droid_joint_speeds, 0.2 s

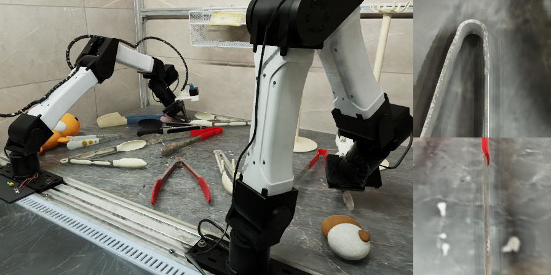R joints -27 94 41 -10 -31 -44, 332 -381 20, 58 28 -77, 41 -91 -2, 4. L joints 1 148 128 -50 30 60, 573 225 14, 30 -50 -81, -89 -44 -5, 4. Camera -374 -458 372, 80 49 -34, 53 -85 0

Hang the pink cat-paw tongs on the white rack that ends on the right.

[0.00, 0.00, 0.01, 0.00, 0.00, 0.01, 0.65, -0.01, -0.19, -0.02, 0.03, 0.01, 0.03, 1.00]
